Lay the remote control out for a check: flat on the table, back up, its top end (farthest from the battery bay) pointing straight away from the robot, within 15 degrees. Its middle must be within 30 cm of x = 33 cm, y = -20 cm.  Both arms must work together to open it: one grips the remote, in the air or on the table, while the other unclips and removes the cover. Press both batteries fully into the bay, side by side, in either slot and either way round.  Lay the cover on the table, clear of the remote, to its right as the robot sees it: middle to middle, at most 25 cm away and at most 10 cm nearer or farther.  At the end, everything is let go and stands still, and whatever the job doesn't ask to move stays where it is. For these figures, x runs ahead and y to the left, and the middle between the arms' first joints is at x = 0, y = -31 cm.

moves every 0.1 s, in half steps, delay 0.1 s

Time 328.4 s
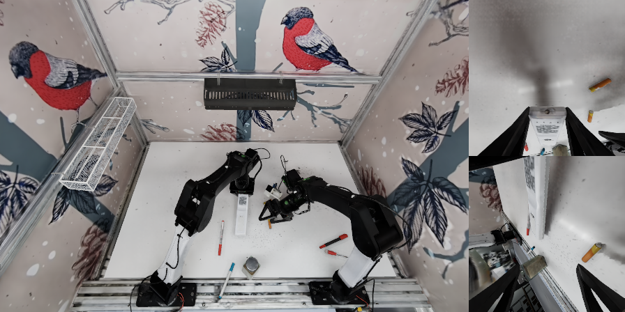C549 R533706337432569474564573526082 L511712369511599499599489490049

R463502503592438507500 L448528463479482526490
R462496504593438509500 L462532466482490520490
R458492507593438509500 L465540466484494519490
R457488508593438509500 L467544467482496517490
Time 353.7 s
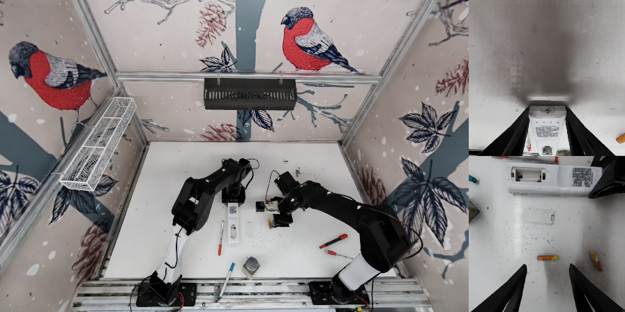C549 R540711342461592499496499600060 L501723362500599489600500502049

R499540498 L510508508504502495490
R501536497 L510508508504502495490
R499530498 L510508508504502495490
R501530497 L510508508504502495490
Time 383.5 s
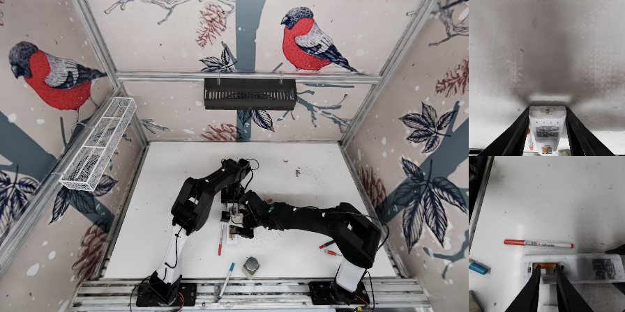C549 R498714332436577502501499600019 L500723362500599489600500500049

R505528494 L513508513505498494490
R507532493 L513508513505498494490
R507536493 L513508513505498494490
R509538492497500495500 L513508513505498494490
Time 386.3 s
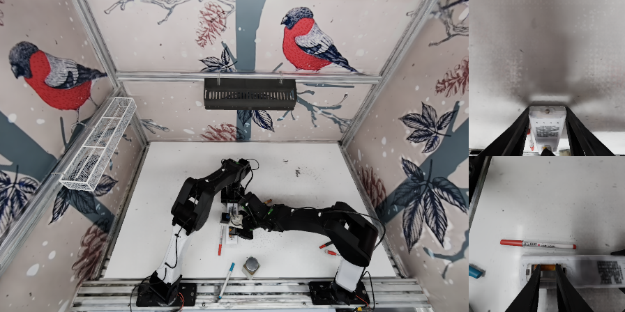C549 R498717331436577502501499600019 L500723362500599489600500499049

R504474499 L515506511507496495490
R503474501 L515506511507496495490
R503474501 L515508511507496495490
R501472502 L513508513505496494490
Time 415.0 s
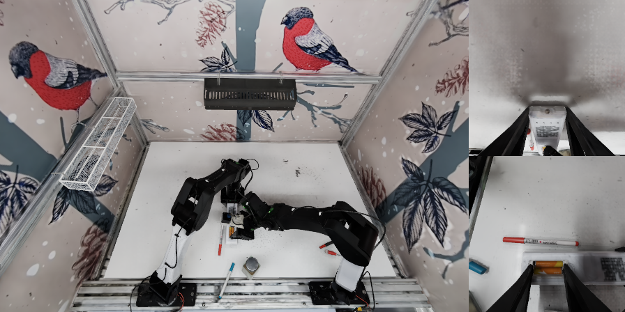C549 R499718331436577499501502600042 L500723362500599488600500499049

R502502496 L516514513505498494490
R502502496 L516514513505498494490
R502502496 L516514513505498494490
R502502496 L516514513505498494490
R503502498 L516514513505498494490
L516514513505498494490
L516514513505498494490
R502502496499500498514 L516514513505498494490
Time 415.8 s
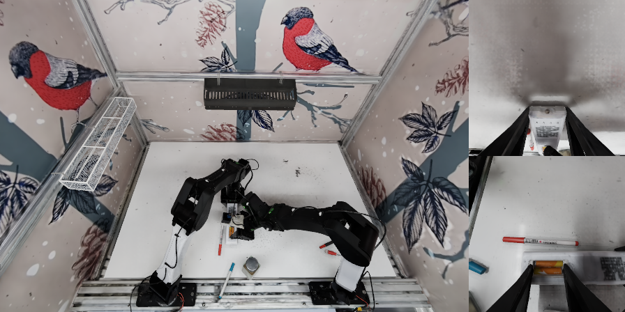C549 R499718331436577499501502600042 L500723362500599488600500499049

R502502496499500498510 L516514513505498494490
R502502496499500498505 L516514513505498494490
R502502496 L516514513507498493490
R501502494 L516514513505498494490
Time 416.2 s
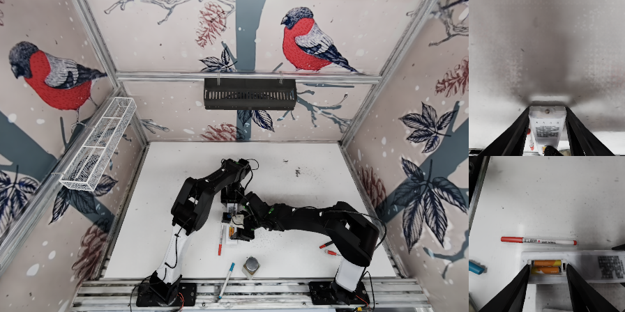C549 R499718331437577501502501600051 L500723362500599488600500499049

R501502494 L516514513505498494490
R501502494 L516514513505498494490
R501494497 L516514513505498494490
R499486498498498501500 L516514513505498494490
R501480497500498500500 L516514513505498494490
R498476497506498501500 L516514513505498494490
R496478498 L516514513505498494490
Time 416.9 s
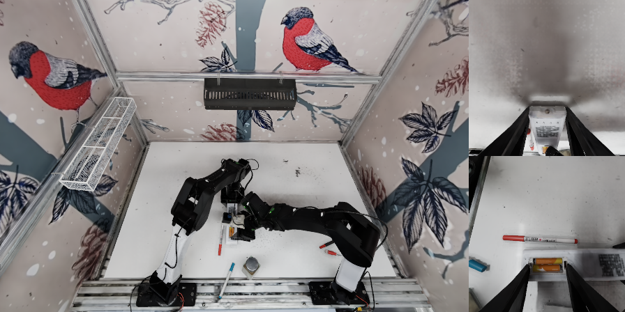C549 R500717331438578500502501600051 L500723362500599488600500499049

R497484502 L516514513505498494490
R496492501 L516514513505498494490
R496496501 L516514513505498494490
R496498501 L516514513505498494490
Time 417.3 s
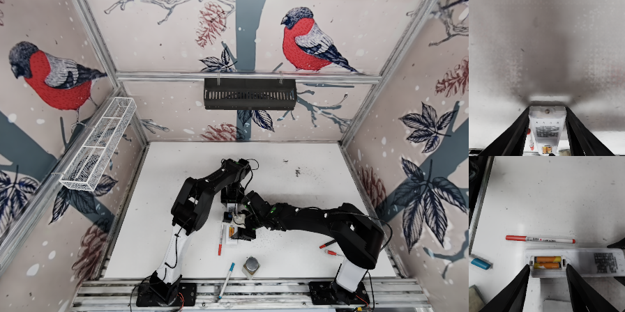C549 R501715331437578501502500600051 L500723362500599488600500499049

R496496501 L516514513505498494490
R494496502 L516514513507498493490
R494496502 L516514513505498494490
R496496501 L516514513505498494490
R495496503 L516514513505498494490
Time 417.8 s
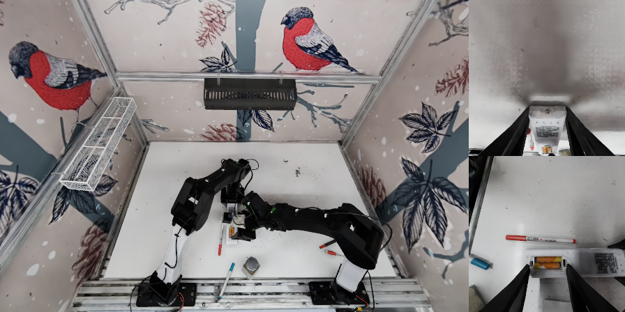C549 R500715331437578501501499600051 L500723362500599488600500499049

R497496502 L516514513505498494490
R497496502 L516514513505498494490
R495496503 L516514513505498494490
R497496502500500500467 L516514513505498494490
R497496502500500500467 L516514513505498494490
R497496502500500500483 L516514513505498494490
L516514513507498495490
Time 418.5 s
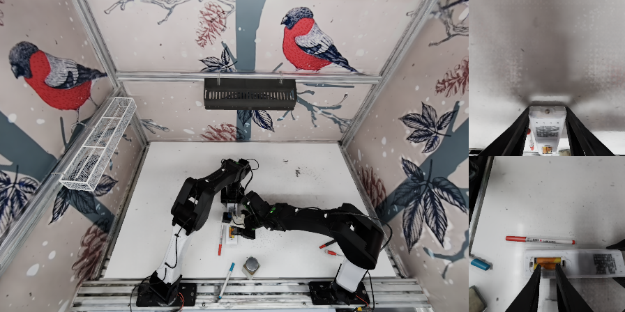C549 R500714331437578502501499600019 L500723362500599488600500499049

L516514513505498494490
L516514513505498494490
R502508499 L516514513505498494490
R503514501 L516514513505498494490
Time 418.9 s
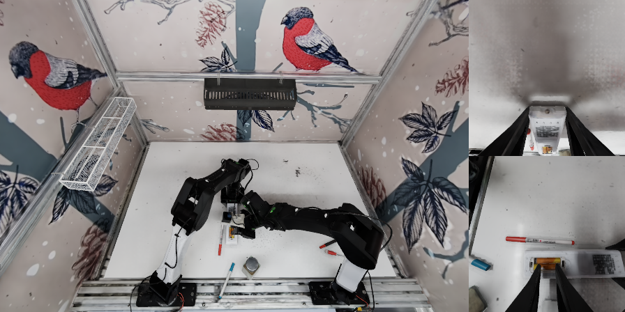C549 R500714331437578502501499600019 L500723362500599488600500499049

R502520499 L516514513505498494490
R502526499 L516514513507498493490
R502526499 L516514513505498494490
R503530498 L516514513505498494490
R507536495 L516514513505498494490
R508540494 L516514513505498494490
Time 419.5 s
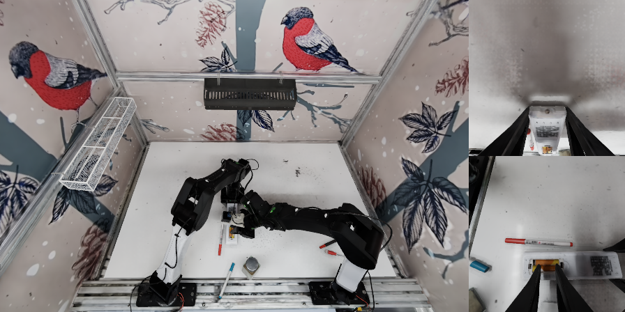C549 R499714332436577503501498600019 L500723362500599488600500499049

R510544493 L516514513507498493490
R510544493495500496500 L516514513505498494490
R510542493 L516514513505498494490
R510538493 L516514513505498494490
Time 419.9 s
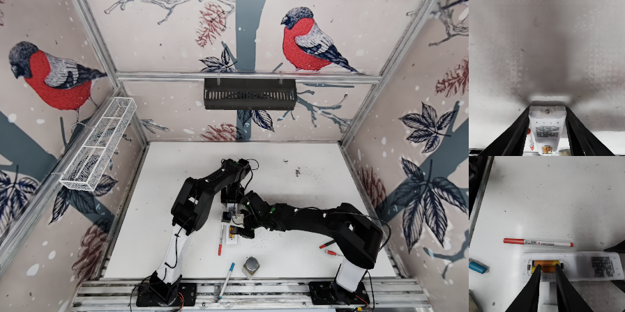C549 R499715332436577503501498600019 L500723362500599488600500499049

R510536493 L516514513505498494490
R510536493 L516514513505498494490
R510536493495500496500 L516514513505498494490
R510530493495500496500 L516514513507498493490
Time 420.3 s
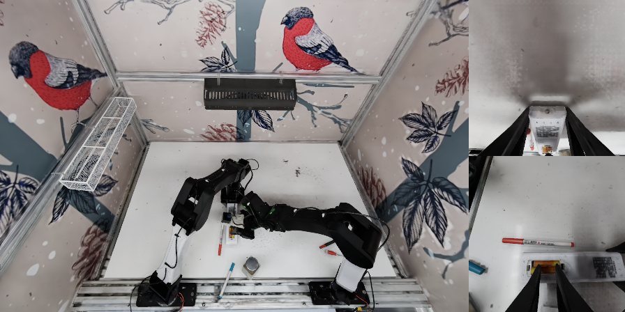C549 R499716331436577503501498600019 L500723362500599488600500499049

R505516497 L516514513507498493490
R507514495 L516514513505498494490
R505514494 L516514513505498494490
R505512494 L516514513505498494490
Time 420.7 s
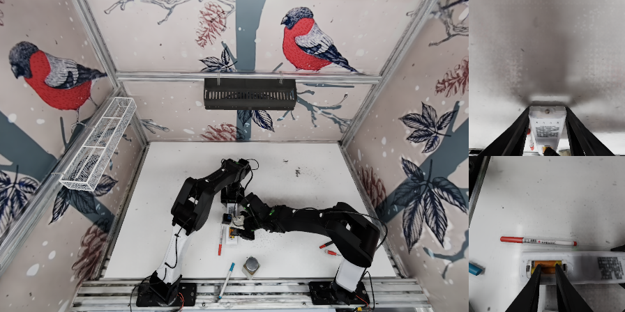C549 R499718331435576502501498600019 L500723362500599488600500499049

R507512495 L516514513505498494490
R507512495 L516514513505498494490
R507512495 L516514513505498494490
R507512495 L516514513505498494490
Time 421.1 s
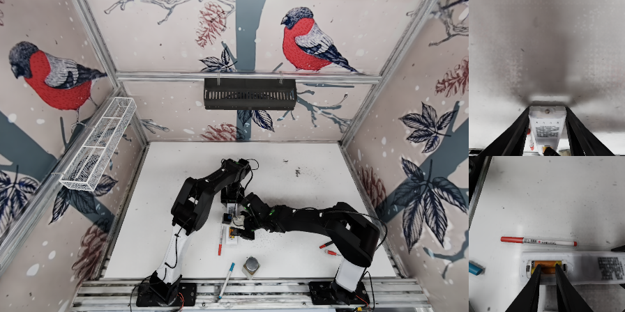C549 R499718331435576502501498600019 L500723362500599488600500499049

R507512495 L516514513505498494490
R508512497 L516514513507498495490
R508512497 L516514513505498494490
R508512497 L516514513505498494490
R503496498500502493500 L516514513505498494490
R499482498500502490500 L516514513505498494490
R493484497502504474493 L516514513505498494490
R488486493505504458494 L516514513505498494490
R489484491511504449492 L516514513505498494490
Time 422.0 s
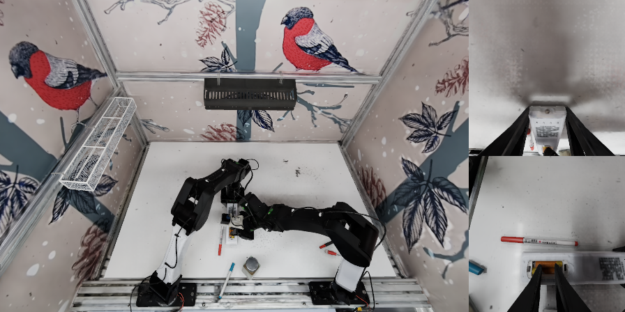C549 R499718331440580501501499600014 L500723362500599488600500499049

R495482489516506443500 L516514513507496495490
R499478488519504450500 L516514513507494495490
R502474489518502459500 L516514513505494494490
R502474489512502475500 L516514513505494494490
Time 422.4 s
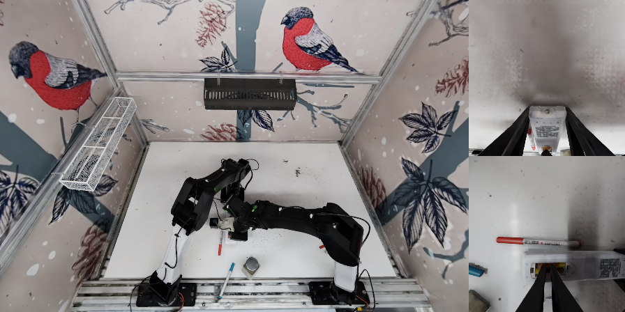C549 R498717329464593508500492600006 L499723362500599488600500498049

R504476492507502485500 L516514513507494493490
R505478497503502493500 L519514514507494493490
R503476501 L519514514507494493490
R499476503 L517514515507494493490
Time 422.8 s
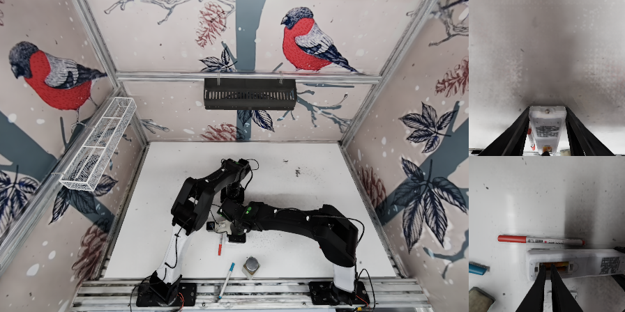C549 R498717328472595510499489599006 L499723362500599488600500498049

R498476501 L517514515507496493490
R493476505 L517514515507496493490
R489476505505502504500 L519514514507496493490
R490480507505502507500 L519514514507496493490
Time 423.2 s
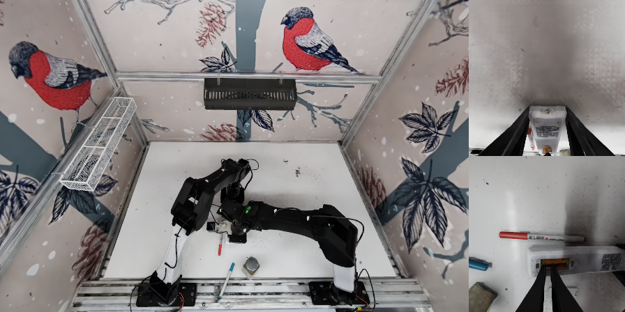C549 R499717328475596510499490599006 L499723362500599488600500499049

R493484505503502505500 L517514515507496493490
R495488503 L517514515507496493490
R495488503 L517514515507496493490
R495488503 L517514515507496493490
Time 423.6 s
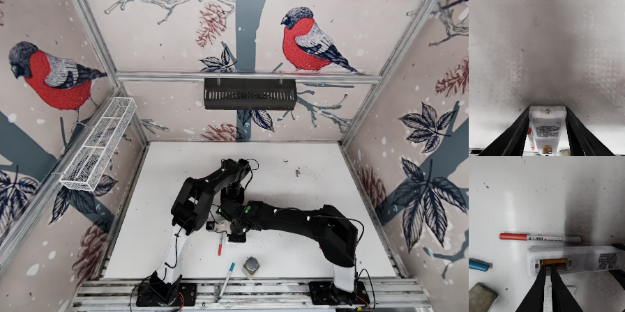C549 R499716328474596510500489599006 L499723362500599488600500499049

R495488503 L517514515507496493490
R495490503 L517514515507496493490
R495490503 L517514515507496493490
R497490502 L519514514507496493490
R498494501 L517514515507496493490
R498498501 L517514515507496493490
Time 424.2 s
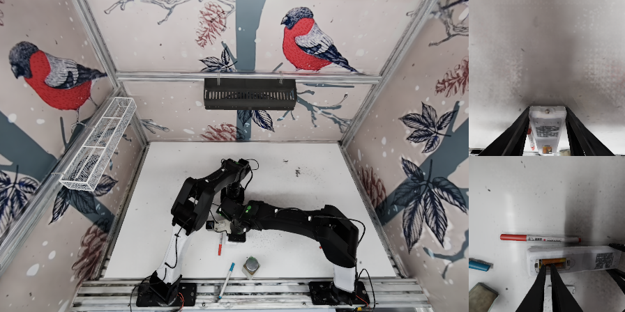C549 R498715328473596511500488599006 L499723362500599488600500499049

L517514515507496493490
R502504499 L519514514507496493490
R502504499 L517514515507496493490
R502504499 L517514515507496493490
R502504499 L519514514507496493490
R502504499 L519514514507496493490
R502504499 L517514515507496493490
R502504499 L517514515507496493490
R502504499 L517514515507496493490
R501512497 L517514515507496493490
R499520498500502500500 L517514515507496493490
R501526497 L517514515507496493490
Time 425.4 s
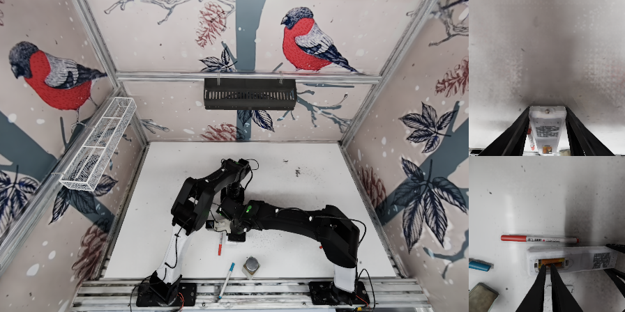C549 R498714329472595512500488599006 L499723362500599488600500499049

R502534496 L519514514507496493490
R504536495 L517514515507496493490
R504536495 L517514515507496493490
R504534495 L517514515507496493490
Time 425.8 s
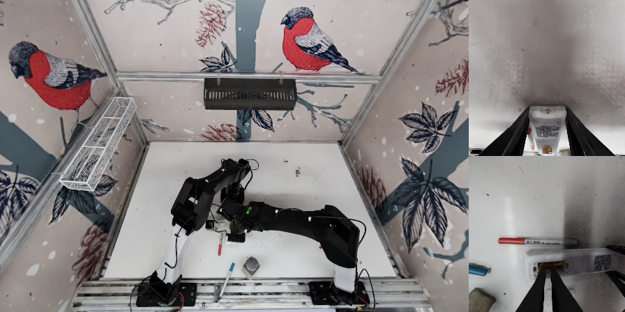C549 R497715329470595513501487599006 L499723362500599488600500499049

R505538494498500494500 L517514515507496493490
R505540494497500492500 L517514515507496493490
R507544493497500492500 L517514515507496493490
R510548493497502492500 L517514515507496493490
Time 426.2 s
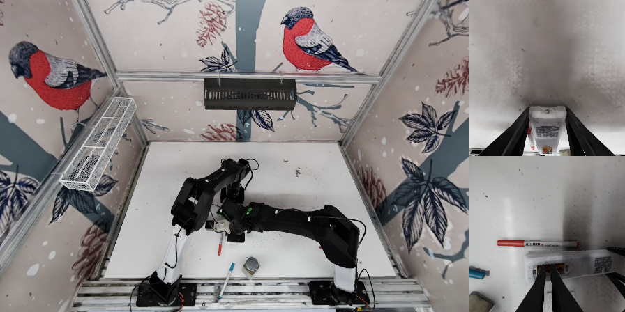C549 R496716329469594513501486599006 L499723362500599488600500499049

R510546493497502492500 L517514515507496493490
R510540493496500491500 L517514515507496493490
R510540493496500491500 L517514515507496493490
R510540493496500491500 L517514515507496493490
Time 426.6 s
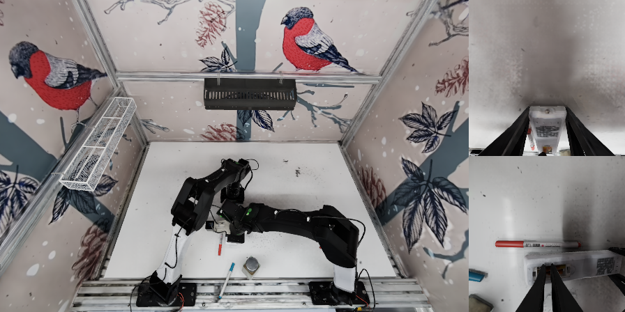C549 R496717329469594514502486599006 L499723362500599488600500499049

R510538493496500491500 L517514515507496493490
R510538493496500491500 L517514515507496493490
R510538493497500492500 L517514515507496493490
R510538493497500492500 L519514514507496493490
R510536493497500492500 L517514515507496493490
R510536493497500492500 L517514515507496493490
R510536493497500492500 L517514515507496493490
R510536493496500491500 L517514515507496493490
R510536493496500491500 L517514515507496493490
R510536493497500492500 L517514515507496493490
R510536493496500491500 L519514514507496493490
R506510498494500495508 L517514515507496493490
R499482503493500497508 L517514515507496493490
R500486507485500513520 L519514514507496493490
R501490509477500530516 L517514515507496493490
R505492511474498547525 L517514515507496493490
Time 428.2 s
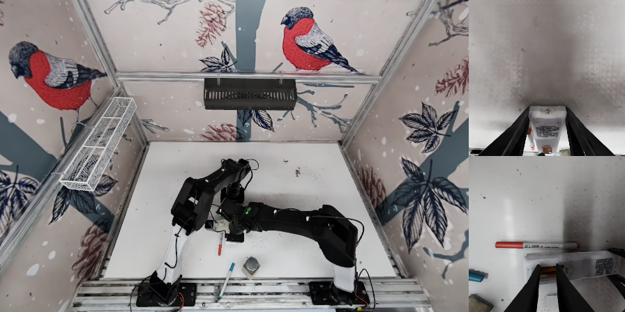C549 R496717329467594511502489599024 L499723362500599488600500499049

R510486515478496556517 L519514514507496493490
R511484509482494551518 L517514515507496493490
R508480502486492543510 L517514515507496493490
R504480499493492529506 L517514515507498493490
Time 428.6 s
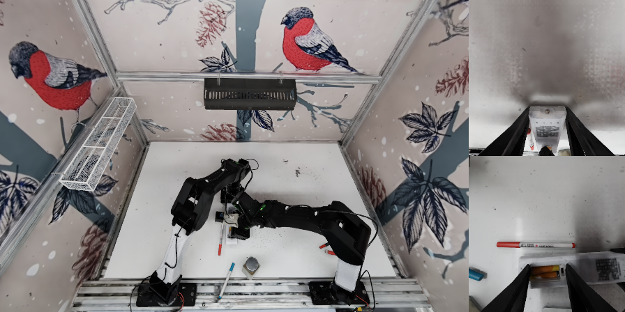C549 R497717332445584502506501600051 L499723362500599488600500500049

R503480493497492517500 L517514515507500493490
R503480493500492510500 L517514515507500493490
R503480493500494507500 L517514515507500493490
R503480493500494507500 L517514515507500493490
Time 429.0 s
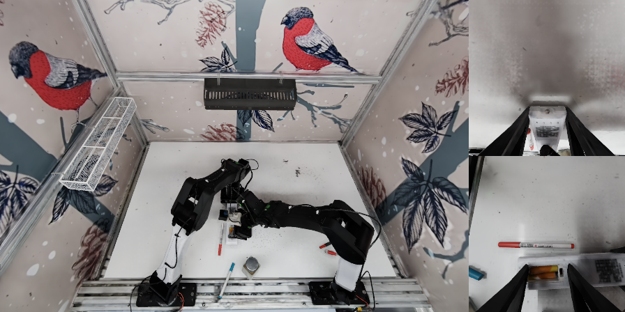C549 R497717333439579500505504600054 L499723362500599488600500501049

R503480493499494506500 L517514515507500493490
R501480494499496506500 L517514515507500493490
R497478499500498507500 L517514515507500493490
R498484501 L517514515507500493490
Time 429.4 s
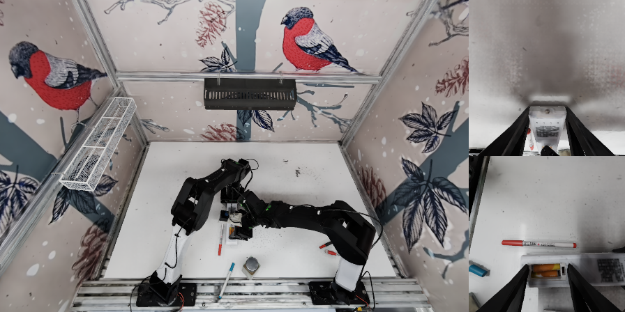C549 R498716332438578499503504600055 L499723362500599488600500501049

R500492500 L517514515507500493490
L517514515507500493490
L517514515507500493490
L517514515507500493490
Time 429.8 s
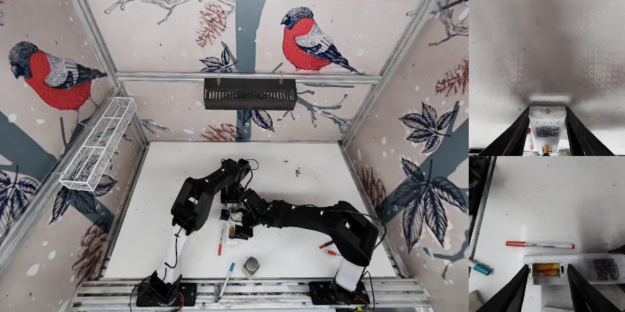C549 R498714332437577498502504600055 L499723362500599488600500501049

L517514515507500493490
R499506503502498499500 L517514515507500493490
R502510503502496499500 L517514515507500493490
R502516503 L517514515507500493490
R501522502 L517514515507500493490
R500522500 L517514515507500493490
R498524501 L517514515507500493490
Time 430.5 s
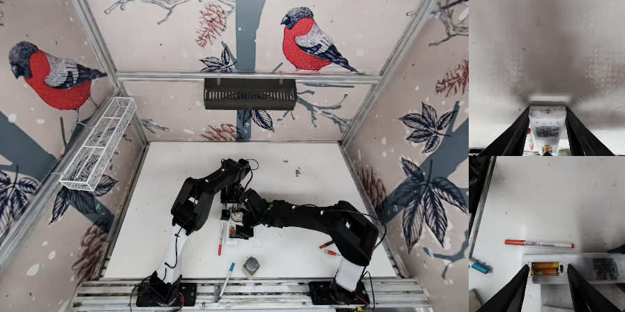C549 R498715332437577498501503600055 L499723362500599488600500501049

R497526502 L517514515507500493490
R498526501 L517514515507500493490
R498526501 L517514515507500493490
R500526500 L517514515507500493490
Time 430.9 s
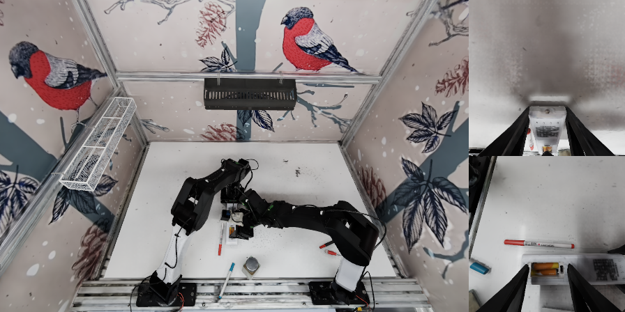C549 R498715332436577499501503600055 L499723362500599488600500501049

R500526500 L517514515507500493490
R500526500 L517514515507500493490
R500526500 L517514515507500493490
R500522500 L517514515507500493490
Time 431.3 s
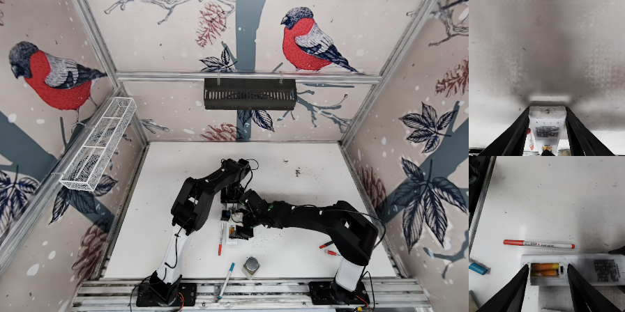C549 R498716332436577498501503600055 L499723362500599488600500501049

R500512500 L517514515507500493490
L517514515507500493490
L517514515507500493490
L517514515507500493490
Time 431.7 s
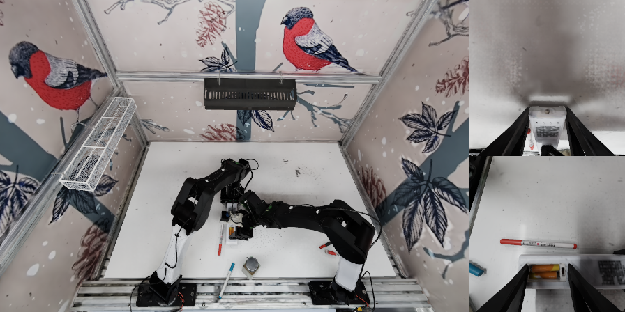C549 R498718332436577498501503600055 L499723362500599488600500500049

L517514515507500493490
L517514515507500493490
L517514515507500493490
R502504499 L517514515507500493490
R499506498 L517514515507500493490
R499506498499500498481 L517514515507500493490
R502506499499500498481 L517514515507500493490
R502506503501502497489 L517514515507500493490
R503508505502504496493 L517514515507498493490
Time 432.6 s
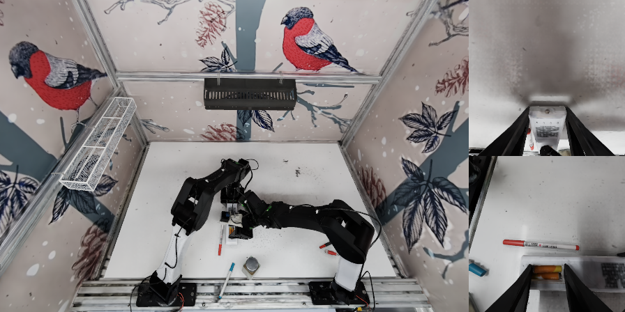C549 R497718331435576496499505600043 L499723362500599488600500500049

R503508505502504496494 L517514515507498493490
R505508507502504496494 L517514515507498493490
R505508507502504496494 L517514515507498493490
R503508505502504496504 L517514515507498493490
R503508505 L517514515507498493490
R503506505 L517514515507498493490
R503506505 L517514515507498493490
R503506505 L517514515507498493490
R503506505 L517514515507498493490
R503506505 L517514515507498493490
R503506505 L517514515507498493490
R503506505 L517514515507498493490
R503506505 L517514515507498493490
R503506505 L517514515507498493490
R503506505 L517514515507498493490
R503506505 L517514515507498493490
R503502501 L517514515507498493490
R502500499 L517514515507498493490
R503498501 L517514515507498493490
R504494502 L517514515507498493490
R504492502 L517514515508498494490
R504488502 L517514515507498493490
R504482502 L517514515507498493490
R504478502 L517514515507498493490
R504472502 L517514515507498493490
R504466502 L517514515507498493490
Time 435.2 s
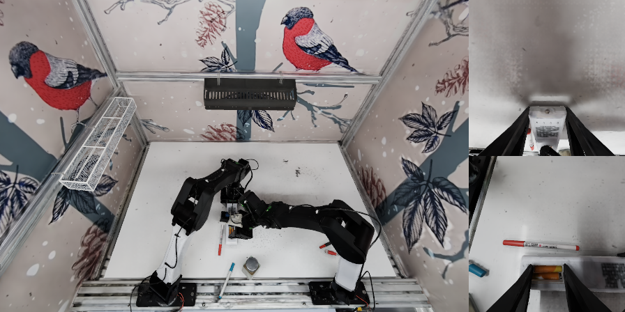C549 R497718331436577496500505600042 L499723362500599488600500500049

R504468502 L517514515507498493490
R503468501 L517514515507498493490
R502468499 L517514515507498493490
R502468499 L517514515508498494490
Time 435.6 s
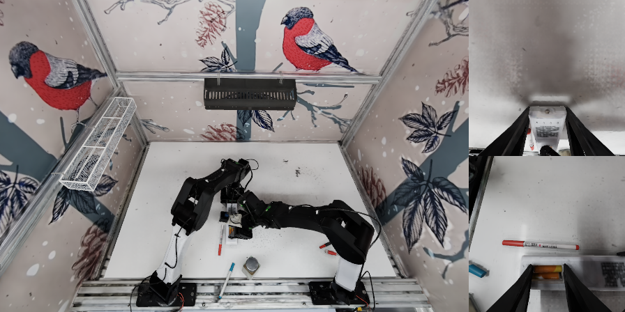C549 R497718331437578497501505600042 L499723362500599488600500500049

R502468499 L517514515507498493490
R502468499 L517514515507498493490
R501468497 L517514515507498493490
R499470498 L517514515508500494490
R497470499 L517514515508502494490
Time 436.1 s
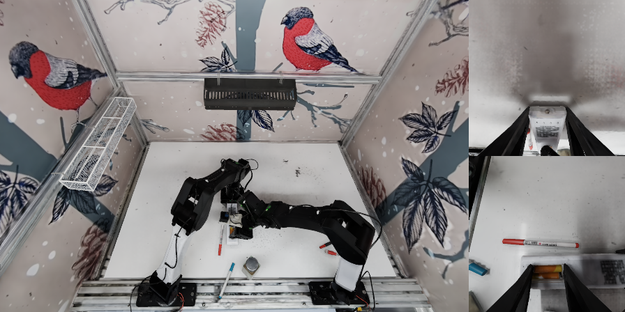C549 R498717331439579497501504600042 L499723361500599488600500502049

R496474501500498507500 L517514515508504494490
R491482501500496507500 L517514515508504494490
R486490500500496507500 L517514515508504494490
R486494497499496506500 L517514515508504494490
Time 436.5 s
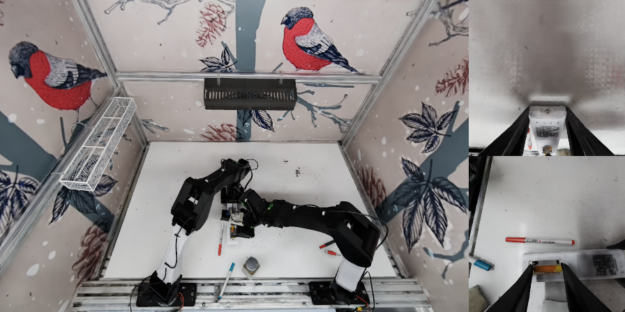C549 R499714332439579499503503600042 L499723361500599488600500503049

R489498495499496506500 L517514515508504494490
R489500495499496506500 L517514515508504494490
R489500495499496506500 L517514515508504494490
R492502496 L517514515508504494490
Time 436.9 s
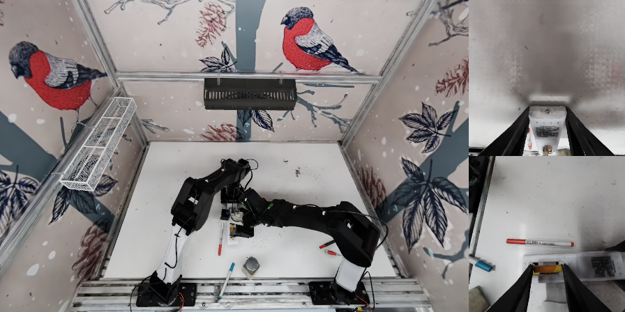C549 R499713332438578498502504600042 L499723361500599488600500503049

R496504498 L517514515508504494490
R499506498 L517514515508504494490
R502508499 L517514515508504494490
R503510498 L517514515508504494490
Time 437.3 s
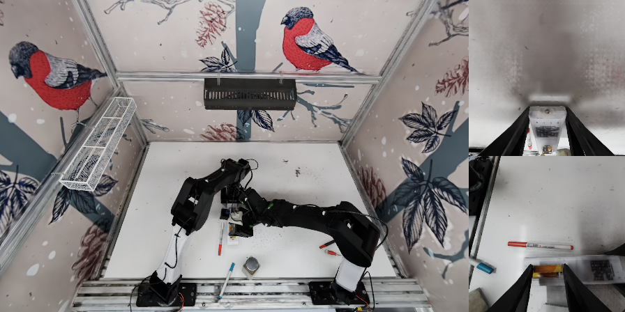C549 R498713332436577498501503600042 L499723361500599488600500503049

R503510498 L517514515508504494490
R503510498 L517514515508504494490
R516496499 L517514515508504494490
R526480499 L517514515508504494490
R554470509505494487500 L517514515508504494490
R584460520512490479500 L517514515508504494490
R607468536523476467500 L517514515508504494490
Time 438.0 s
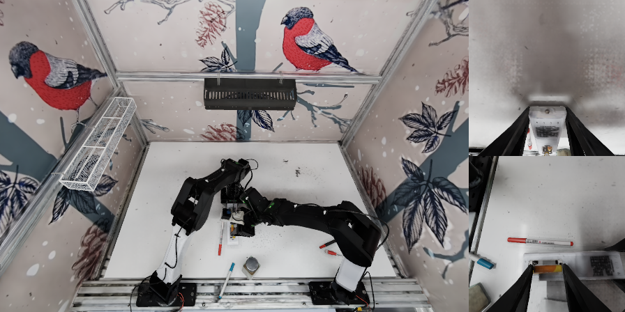C549 R501713332439579497500504600042 L499723361500599488600500503049

R618482548532466454500 L517514515508504494490
R632498548533452441500 L517514515508504494490
R650512535530442431500 L517514515508504494490
R662516520520436426500 L517514515508504494490
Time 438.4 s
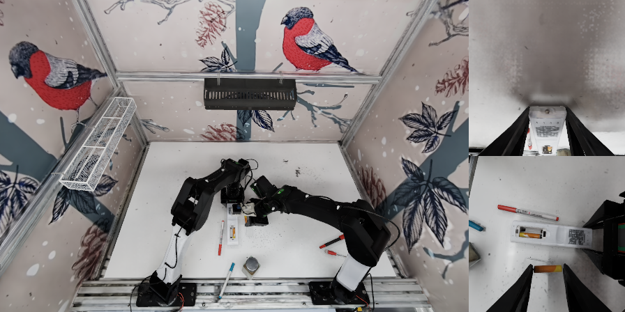C549 R516709341452588501485491599042 L499723361500599488600500503049

R667520507508432424500 L517514515508504494490
R645534495501440434500 L517514515508504494490
R622546487494448446500 L517514515508504494490
R584554481493464461500 L517514515508504494490
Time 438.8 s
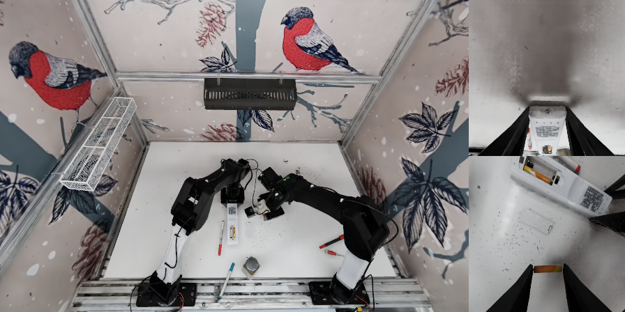C549 R534711347477597500457490590042 L499723361500599488600500503049

R559560479492478471500 L517514515508504494490
R543554478493488478500 L517514515508504494490
R534544482496492483500 L517514515508504494490
R528528488498496487500 L517514515508504494490
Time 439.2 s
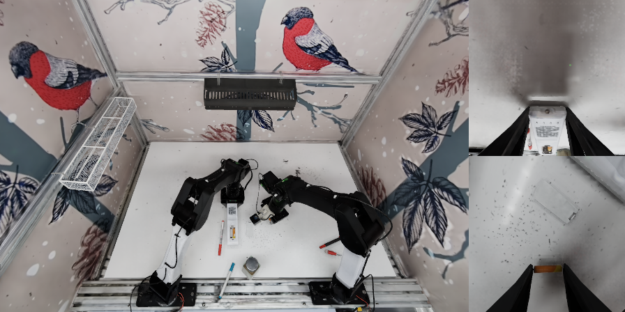C549 R539718346486599496447496584042 L499723361500599488600500503049

R526516489498496487500 L517514515508504494490
R526512489495498486515 L517514515508504494490
R527510486495498486515 L517514515508504494490
R527510486495498486511 L517514515508504494490
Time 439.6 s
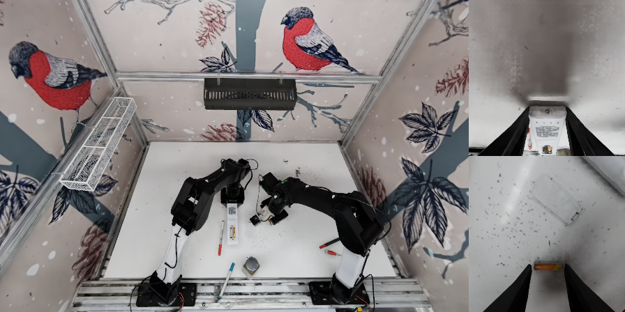C549 R539720346485599497446495584051 L499723361500599488600500503049

R527508486495498486500 L517514515508504494490
R526508485495500486500 L517514515508504494490
R523508484495500489500 L517514515508504494490
R517506486494500492500 L517514515508504494490
